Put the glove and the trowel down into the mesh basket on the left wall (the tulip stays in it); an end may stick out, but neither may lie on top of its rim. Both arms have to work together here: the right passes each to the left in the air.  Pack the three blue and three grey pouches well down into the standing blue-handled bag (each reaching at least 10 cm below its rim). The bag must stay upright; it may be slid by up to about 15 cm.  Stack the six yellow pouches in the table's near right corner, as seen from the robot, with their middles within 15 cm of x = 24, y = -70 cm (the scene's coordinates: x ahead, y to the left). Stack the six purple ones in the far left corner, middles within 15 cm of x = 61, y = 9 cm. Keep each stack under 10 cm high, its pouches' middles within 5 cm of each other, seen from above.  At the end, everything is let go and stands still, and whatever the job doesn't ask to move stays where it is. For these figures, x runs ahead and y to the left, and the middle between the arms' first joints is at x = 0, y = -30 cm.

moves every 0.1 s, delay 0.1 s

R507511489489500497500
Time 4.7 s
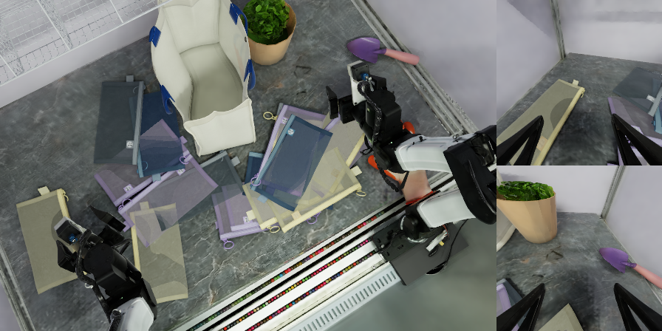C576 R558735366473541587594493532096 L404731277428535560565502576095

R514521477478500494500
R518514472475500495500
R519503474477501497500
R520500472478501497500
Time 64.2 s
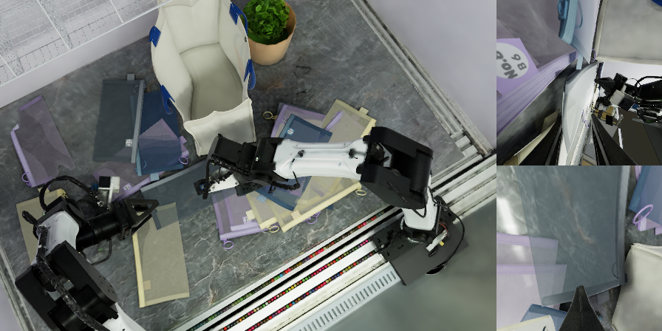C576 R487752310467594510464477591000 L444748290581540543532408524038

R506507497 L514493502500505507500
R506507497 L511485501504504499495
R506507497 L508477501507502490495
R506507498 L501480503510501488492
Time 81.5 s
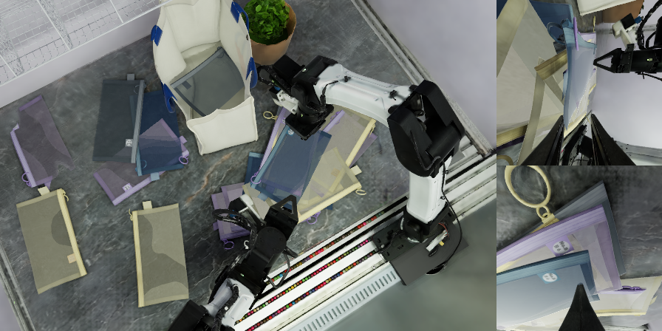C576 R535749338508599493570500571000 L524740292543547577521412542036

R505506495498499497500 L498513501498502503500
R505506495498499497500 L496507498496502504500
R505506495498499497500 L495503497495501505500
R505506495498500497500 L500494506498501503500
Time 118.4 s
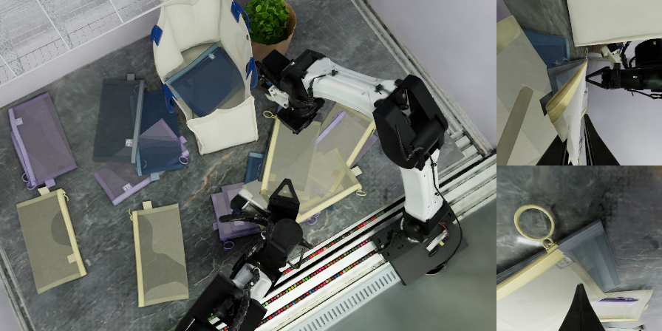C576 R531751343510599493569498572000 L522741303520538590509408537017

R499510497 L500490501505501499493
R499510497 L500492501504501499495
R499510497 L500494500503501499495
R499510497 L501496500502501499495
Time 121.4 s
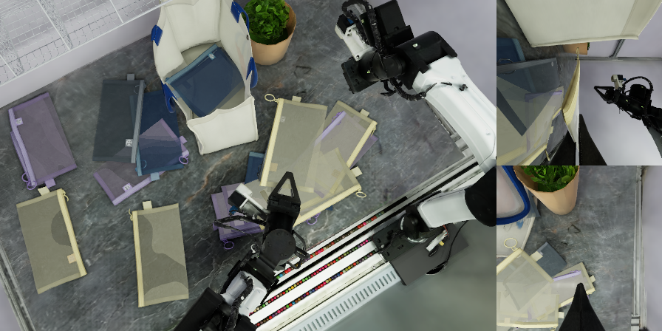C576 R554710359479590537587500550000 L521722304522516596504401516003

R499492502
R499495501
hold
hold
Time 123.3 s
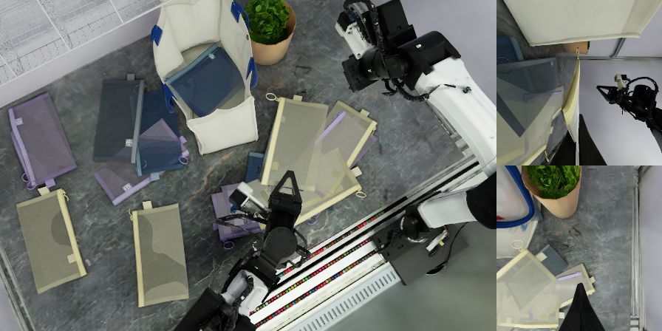C576 R553708360477589539586500550000 L524721305524517596505401516003

L583509509493526504500
L581528507492526507500
L579540507491526508500
L578535507492526508500
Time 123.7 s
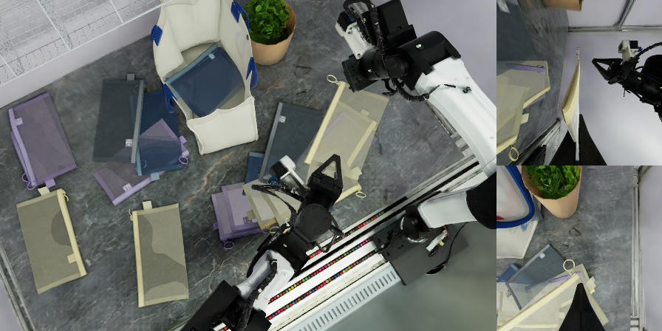C576 R553708360477589539586500550000 L549715312546517587507401515003

L578527507494526506500
L578526503495524505500
L577532500496523505500
L560549497492518509500
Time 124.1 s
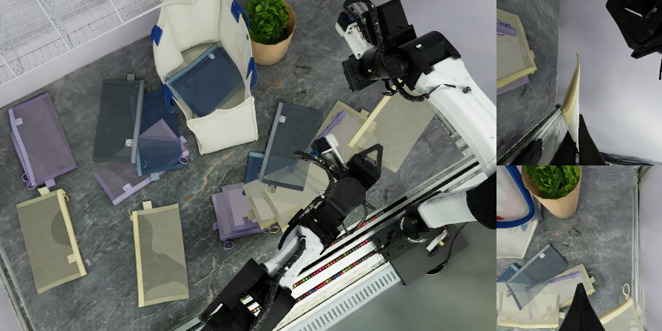C576 R553708360477589539586500550000 L573716318564518575511402514003

L541562496489512513500
L522561497489507513500
L512554500490503511500
L508547499494502507500
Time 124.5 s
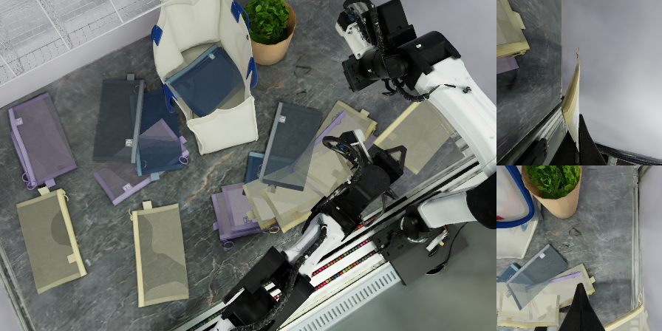C576 R553708360477589539586500550000 L585725319570527566519404519003

L506543498497502504500
L504539497497502503517
L503533496498502503517
L503524496499501502512
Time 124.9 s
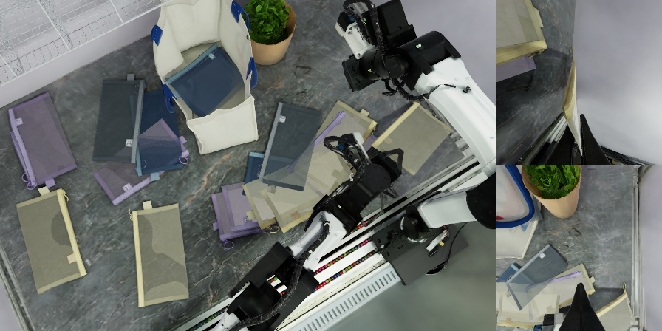C576 R553708360477589539586500550000 L586733319569533565523405523014

L503519497
L499532493493501509500
L496545489486502516500
L499539492486502516500
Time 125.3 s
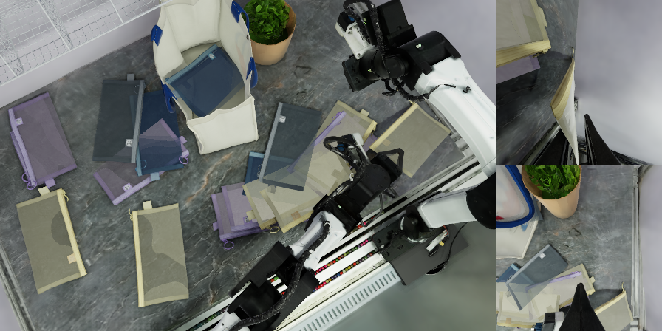C576 R553708360477589539586500550000 L586735319568536564526407525020

L502528495488502513500
L502524496492501509500
L501527494494501507500
L499533492494501507500
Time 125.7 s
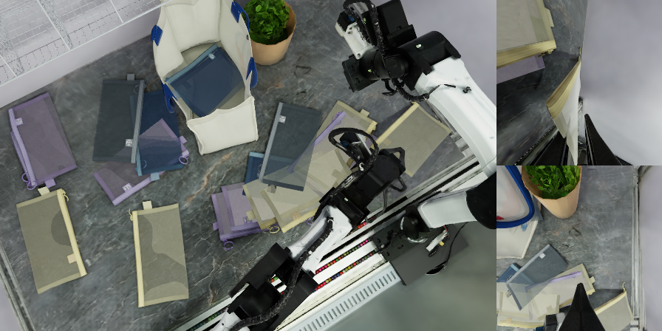C576 R553708360477589539586500550000 L586734319566545561533411531020

L500532492495501506500
L501529493496501505500
L501527494497501504500
L501524495497501503500
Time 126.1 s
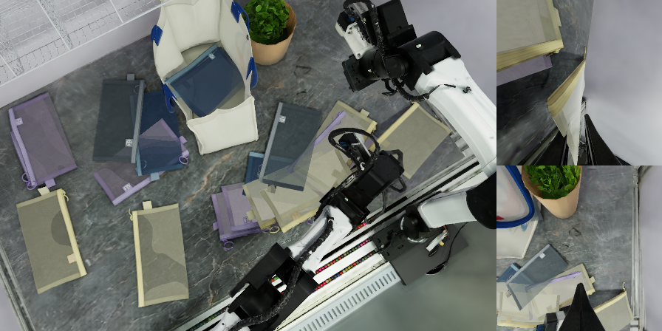C576 R553708360477589539586500550000 L586737319565548559535412533020

L500516497498501502500
L500507498
hold
hold
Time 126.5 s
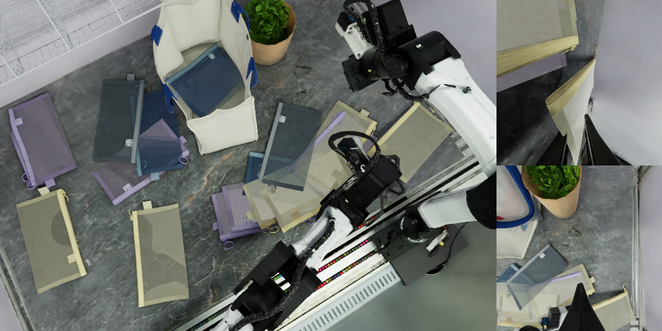C576 R553708360477589539586500550000 L586743317564552558538414535020

hold
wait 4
R495519493492498495500 L489495492
R490537485484497489500 L479492483502500498500
R484552481478495485500 L469478479502497499505
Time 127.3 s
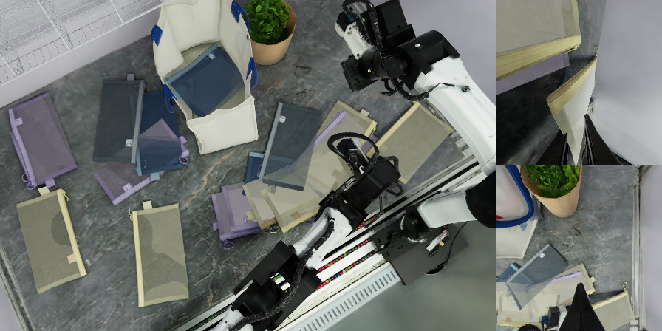C576 R552710359479591537586500551000 L584746315563553557539415536020

R482557477475494483500 L469449485504495496505
R484554477476494484500 L458433496507488494506
R485550478477495484500 L442437500508481493500
R485550479478495485500 L427457498505476495507
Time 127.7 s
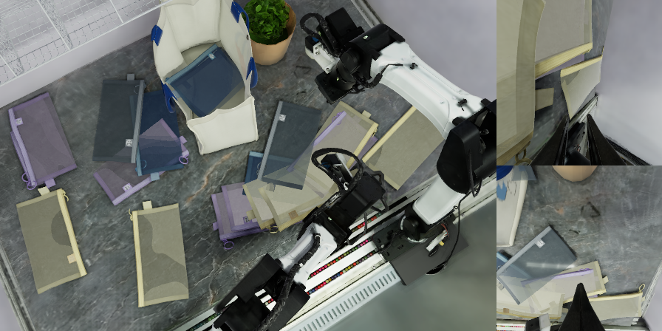C576 R545728355492599512582499558000 L574740306561554558539416537027

R483551481479494485500 L419472499503474496505
R487546485484496489500 L416479499503473496507
R492540489489497492500 L417478498504473496500
R499529491494499496500 L419476496505474495500
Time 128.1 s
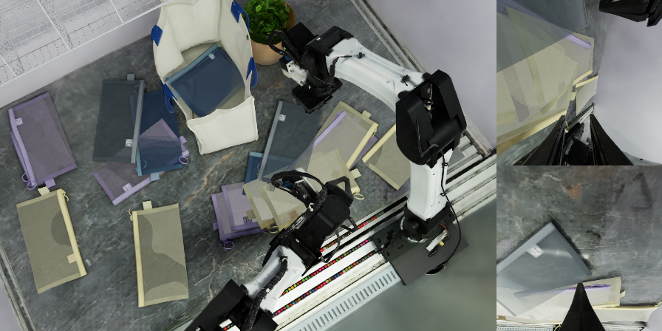C576 R538744352505600495578500563000 L550736301547554569532416544035

R501522495497500498500 L420475495506475494500
R502519494 L421481492505476495500
R505521491497500497500 L421488490504477496500
R508522487495500496500 L446490495503483497500
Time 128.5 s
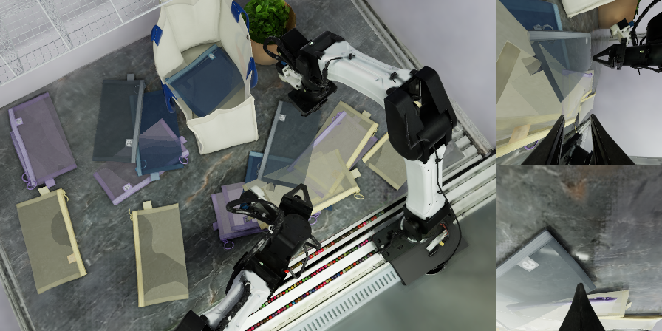C576 R537749352505600495577499563000 L526734296532552579522415547036

R509522485494500496500 L470489501503489497500
R508517485494500496500 L489488505503494497500
R507513487495500497500 L492489505502495497500
R507510488495500497500 L492490504502495497500
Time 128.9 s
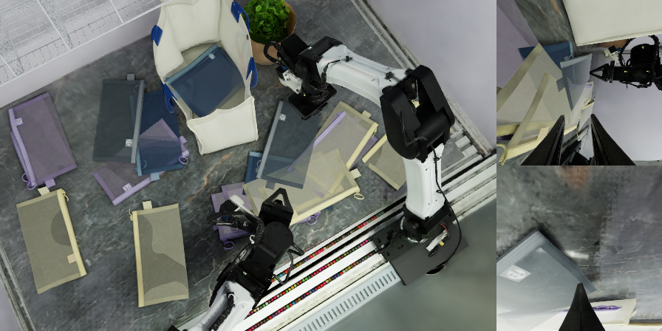C576 R537753352506600494577499563000 L517733294526551582518414548036

R507510488496500497500 L492490504502495497500
R507510488496500497500 L493491504502496498500
R507510488495500496500 L495494502501497499500
R507509488495500497500 L497498501
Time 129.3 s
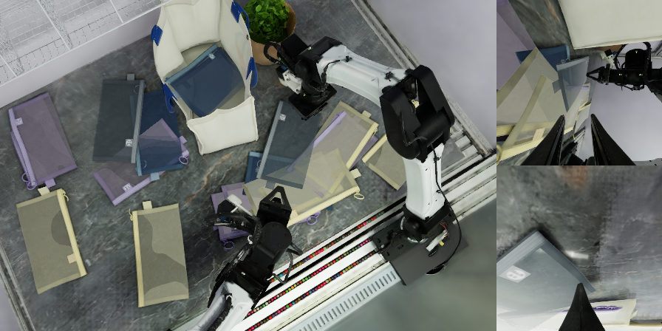C576 R537753352506600494577499563000 L516731295524549584515413547036

R507509488495500497500
R507509488496500497500
R507509489496500496500
R507509489495500496500
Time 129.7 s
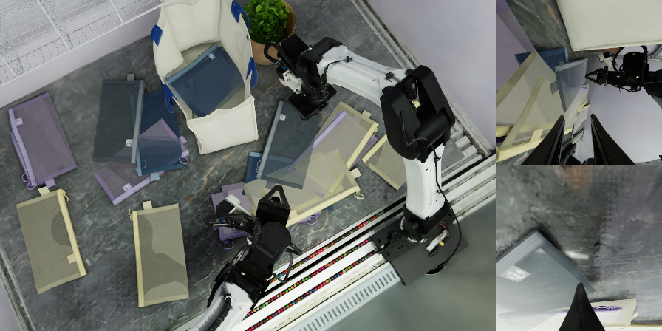C576 R537753352506600494578499563000 L515730295524549584513413547036

R507509489495500496500
R507509489495500496500
R507508489495500496500
R507509489495500496500
R507508489495500496500
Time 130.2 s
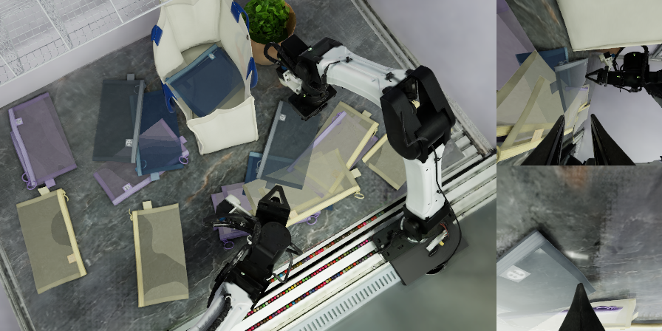C576 R537753352506600494578499563000 L515731295523549584514413547036

R507508489495500496500
R507508489495500496500
R507509489495500496500
R507509489495500496500 L505503509502502499500
R507509489495500496500 L509506517503503498500
R507508489495500496500 L512511524503503498500
R507509489495500496500 L514514527503503498500
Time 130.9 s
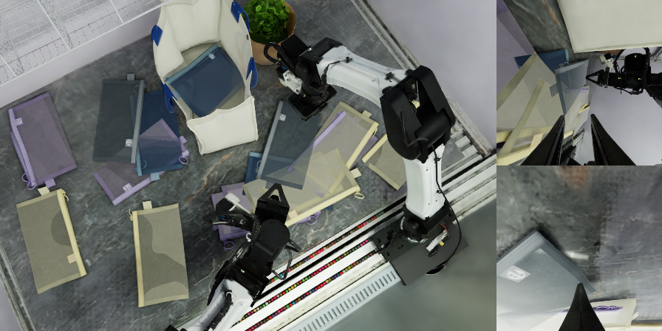C576 R537753352506600494578499563000 L515733297523549584513413547036

R507509489495500496500 L512514521504503498500
R507509489495500496500 L509516513505503498500
R507508489495500496500 L506524505502503499500
R507509489495500496500 L504532500500502501500
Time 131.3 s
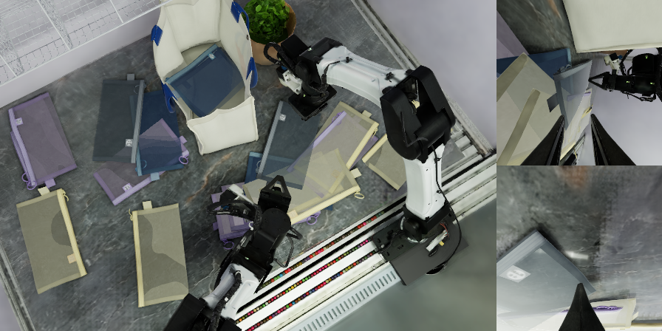C576 R537753352506600495578499563000 L517738303524548584513412547036

R507508489495500497500 L502527497
R507508489495499497500 L501518496
R507509489495499496500 L503508501500502501500
R507509489495500496500 L505509506499503501500
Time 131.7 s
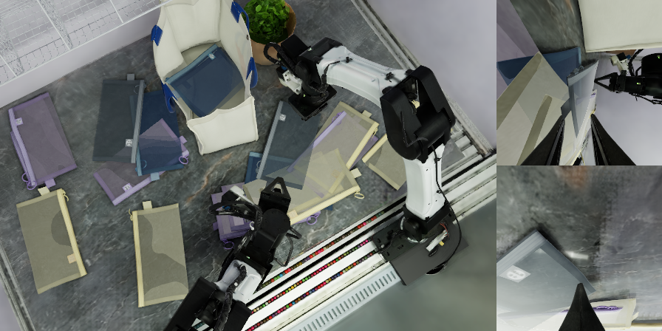C576 R537753352506600495578499563000 L517744303524549584513413547036

R507508489495500496500 L506510510499503501500
R507508489495500497500 L507509513499503501500
R507508489495500497500 L508510513498503502500
R507508489495499497500 L507511512498503503500
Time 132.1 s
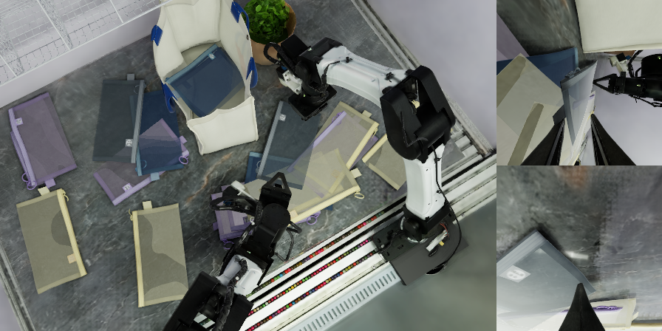C576 R537753352506600495578499563000 L518744306524548584512412547036

R507509489495499496500 L506508509497502503500
R507508489495500497500 L504505505496502503500
R507508489495500497500 L506490508501502501500
R507509489495499496500 L508476513506502498500
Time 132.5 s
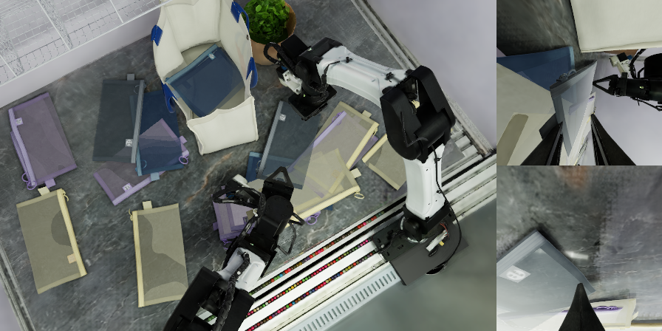C576 R537753352506600495578499563000 L519744309524550583513413548036

R507508489495499497500 L508478515512502497495
R507508489495500497500 L508482516516502495495
R507509489495500497500 L507485514515502495492
R507509488494499497500 L506490510512501496492
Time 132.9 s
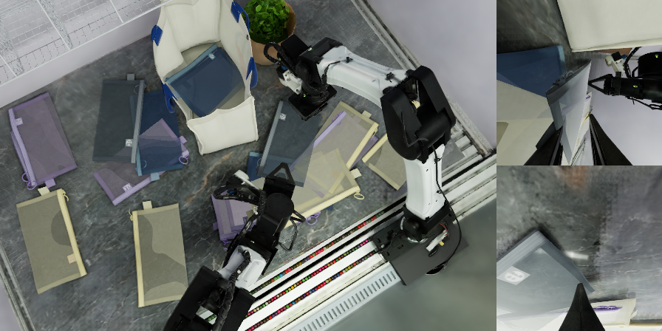C576 R537753352506600495578499563000 L520742312525545586513411543031

R507509488494499497500 L504491506508501497492
R507509489494500497500 L504491505507501498492
R507510488494500497500 L503493504506501498492
R507510488494500497500 L503494503505501499492
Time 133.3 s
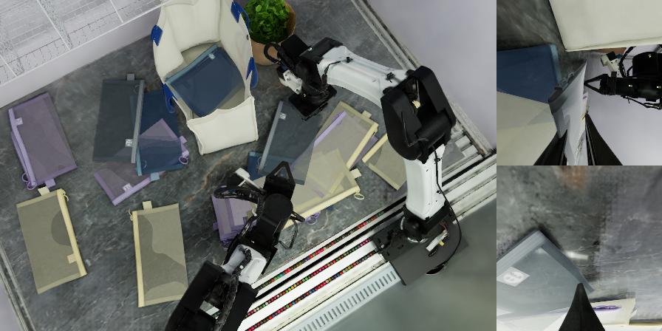C576 R537752352506600495578498563000 L520741313525541588511409539019

R506510488494500497500 L503496503504501499492
R506510488494499497500 L502497502503501499494
R506510488494500497500 L502498501502501499495
R506510488494500497500 L501499500501501500495
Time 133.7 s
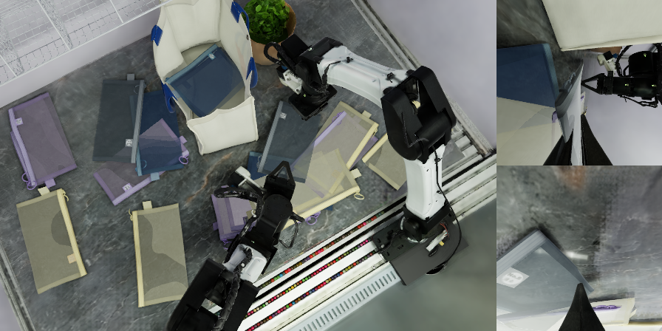C576 R537752352506600495578498563000 L521740314526538589511407536008

R506510488494500497500 L501499500501501500495
R506510488494500497500
R506511488494500497500 L501503499
R506511488494500497500 L500503498
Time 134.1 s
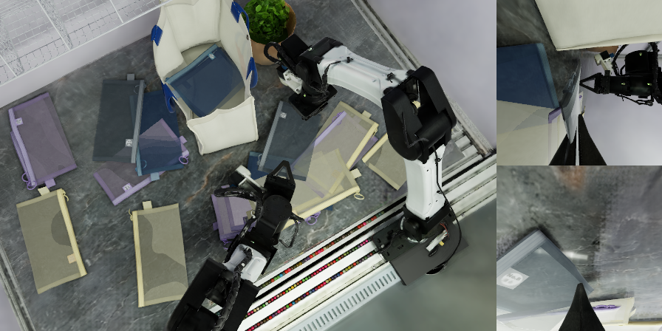C576 R537752352506600495578498563000 L521738315526536590511407534003

R506511488494500497500 L500504499
R508504485492500495500 L500500499499500500506
R511498482490500494500 L500496500501500499500
R510479483492500495500 L500477501508500497500
R510460484493500496500 L500458501515500495500
R505444495500500502500 L500450501517499494500
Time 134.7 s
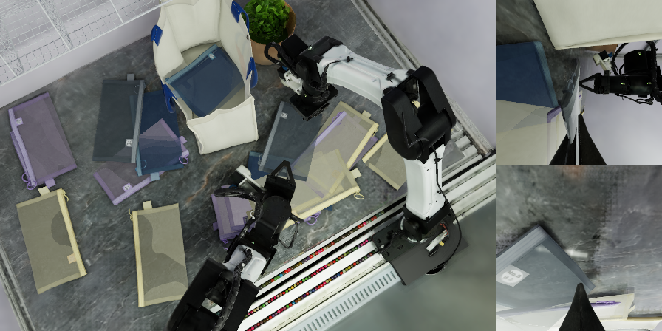C576 R539751350509599492578498563000 L521738314528534590510406532003

R498432510509501509500 L500443501518499494500
R503424520520503516500 L501449502515499494500
R509422527527505521500 L501459501512499496500
R520425529530507523500 L500472500507499497500
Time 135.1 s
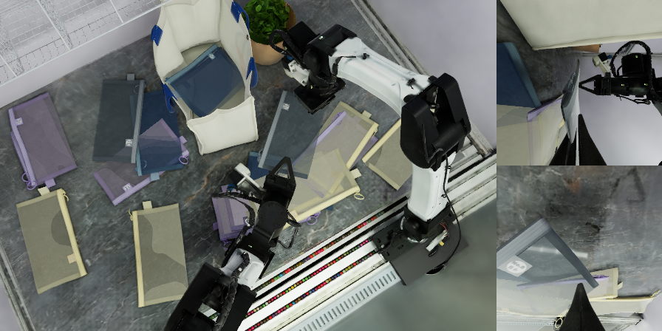C576 R540736351503600499579498562000 L521728315529522593506402521003

R523429528530507522500 L500484499504499499500
R526435523528507520500 L499487499
R527438518526506518500 L500487498
R517454512519503513500 L499490499
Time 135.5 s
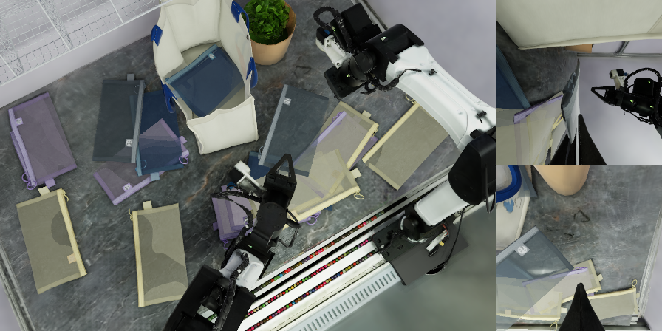C576 R550718357486596526585498552000 L521725315529518594505402517003

R506468510513500509500 L499494499
R496481508508498506500
R495488506506498504500 L500502499
R495488505505498504500 L501502499
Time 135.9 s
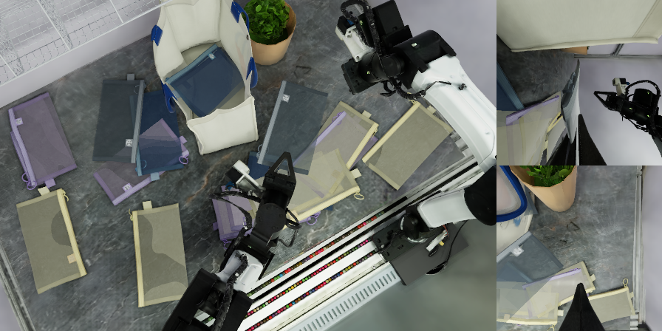C576 R554711359481592535587499549000 L520722315528516595504401515003

R496487505505498504500 L501502499
R497487504505498503500 L501502499
R497488503504498503500 L501502499
R498490502504499502500
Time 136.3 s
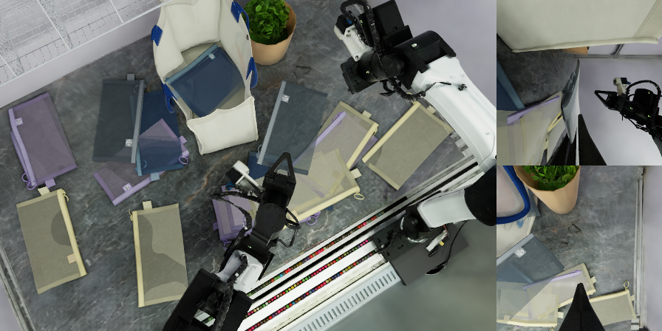C576 R553710359479591537587500550000 L520723315528516595504401515003

R499492502
R500495502
R500498501
hold
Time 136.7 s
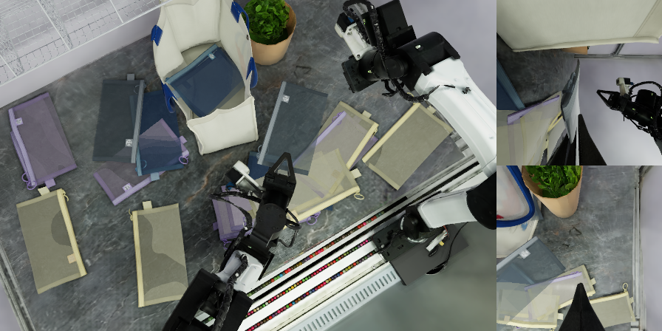C576 R553708359477589539586500551000 L520723315528516595504401515003

hold
L506503498495500512500
L510504497490501524500
L515490498491501529500
L516476502494502529500
L511474503495501530500
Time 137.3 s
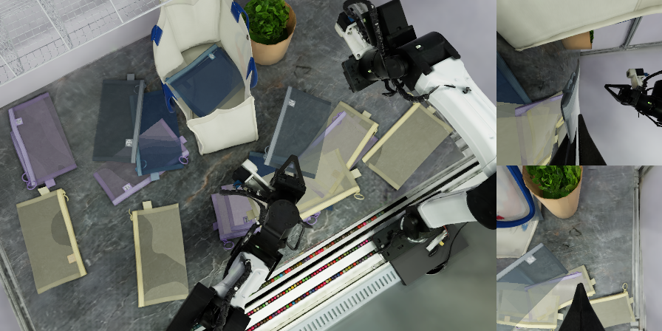C576 R553708360477589539586500551000 L525720313527526593522405521003

L506479503494501531500
L500480504494501533500
L496478505494501533500
L490469509495502533500
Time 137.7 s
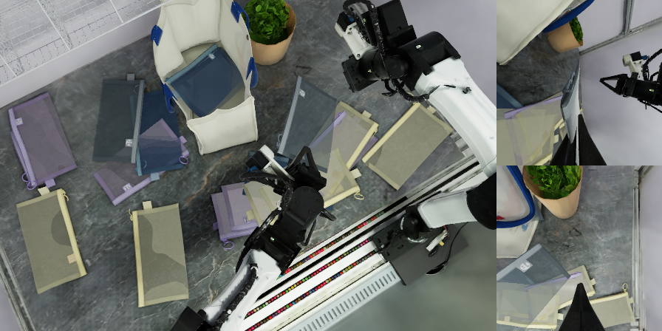C576 R553708360477589539586500551000 L529710315522535591547414521003

L487461511496503533500
L480449514498504530500
L473441516500505528500
L464437516501505524500
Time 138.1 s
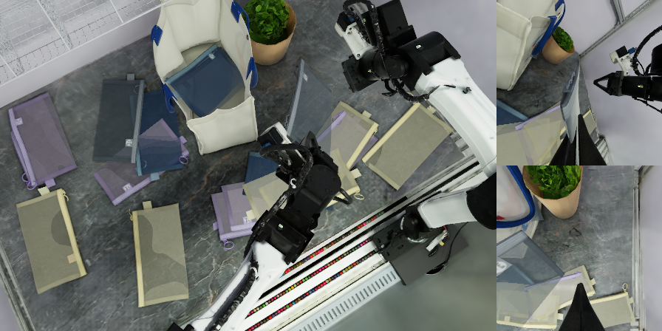C576 R553708360477589539586500551000 L529695319516540590570431518003

L460435515502506520500
L457439510501507518500
L457442506500508516500
L450451503497507516500
